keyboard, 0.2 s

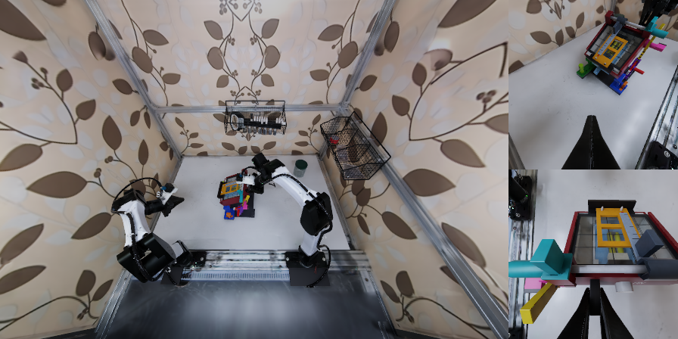R -39 698 434, -53 85 2, 4 0 100, 12. L -379 672 365, 61 56 56, 67 0 -74, 0. Camera 896, -2 77 64, 100 2 0

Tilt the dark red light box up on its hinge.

R> r2 l1 z25
